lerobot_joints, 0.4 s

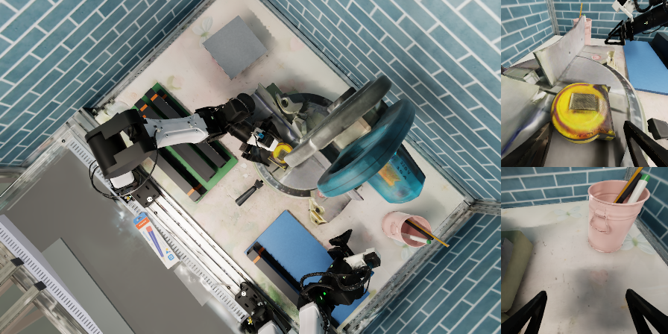R joints -9 90 21 41 -1 1, 370 -355 68, 86 -11 -49, -13 -99 -2, 92. L joints -17 114 58 19 54 31, 386 36 98, 20 -91 -36, -98 -22 1, 84. Camera 280 24 909, 3 4 -100, 70 -71 0
{"right_j1.pos": -8.6, "right_j2.pos": 90.0, "right_j3.pos": 20.5, "right_j4.pos": 40.6, "right_j5.pos": -1.3, "right_j6.pos": 0.7, "right_grip.pos": 100, "left_j1.pos": -17.2, "left_j2.pos": 114.2, "left_j3.pos": 58.2, "left_j4.pos": 18.6, "left_j5.pos": 53.7, "left_j6.pos": 30.6, "left_grip.pos": 91}

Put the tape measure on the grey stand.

{"right_j1.pos": -8.6, "right_j2.pos": 90.0, "right_j3.pos": 20.5, "right_j4.pos": 40.6, "right_j5.pos": -1.3, "right_j6.pos": 0.7, "right_grip.pos": 100, "left_j1.pos": -20.2, "left_j2.pos": 117.5, "left_j3.pos": 60.8, "left_j4.pos": 23.8, "left_j5.pos": 48.9, "left_j6.pos": 26.2, "left_grip.pos": 56}
